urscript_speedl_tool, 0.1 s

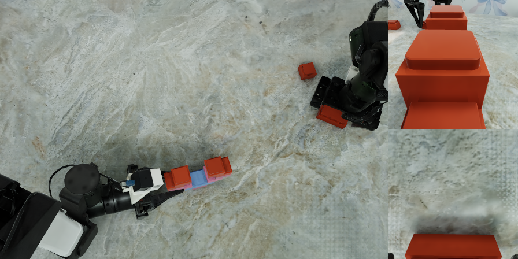R 314 718 258, 0 100 0, 91 0 -42, 91. L -39 696 100, 95 21 25, 26 -2 -97, 31. Camera 742, 0 96 29, 100 0 0

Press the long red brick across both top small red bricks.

speedl(in_tool([0.000, 0.000, 0.000, -0.02, -0.03, -0.02]), a=5) # right
rq_move(114) # right
speedl(in_tool([0.000, 0.000, 0.000, 0.00, 0.00, 0.00]), a=5) # left
rq_move(255) # left
